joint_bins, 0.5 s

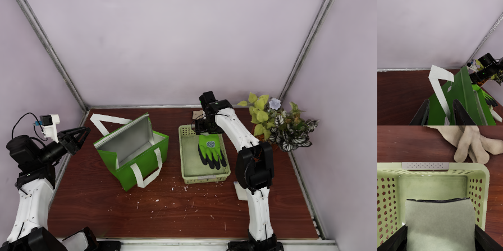R joints 21 123 116 -64 2 15, 468 -138 136, 31 7 -95, 10 -99 -4, 74. L joints 30 64 46 10 65 -17, 336 324 316, 81 -58 -6, -51 -75 42, 30. Camera -107 -59 885, 63 1 -77, 1 -100 -1

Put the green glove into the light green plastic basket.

134 140 102 168 137 140 116 117 122 155 56 121 201 84
